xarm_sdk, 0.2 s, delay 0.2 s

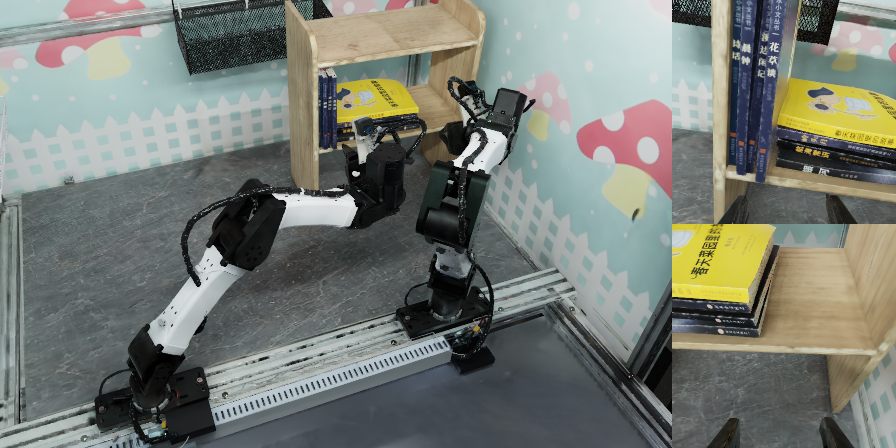R 284 -445 260, 91 3 -42, 3 -100 -1, 44. L 298 -214 267, 100 0 1, 0 -99 15, 40. Camera -726 236 1018, 70 -28 -66, -36 -93 1
right.set_servo_cartesian([284.4, -445.0, 259.7, -178.3, -65.1, -0.1])
right.set_gripper_position(405)
left.set_servo_cartesian([298.1, -214.3, 266.8, 87.1, -81.6, 92.8])
left.set_gripper_position(364)

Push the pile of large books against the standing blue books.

right.set_servo_cartesian([283.6, -455.5, 263.5, -184.2, -65.3, 2.9])
right.set_gripper_position(412)
left.set_servo_cartesian([298.1, -214.3, 266.6, 87.3, -81.7, 92.6])
left.set_gripper_position(372)
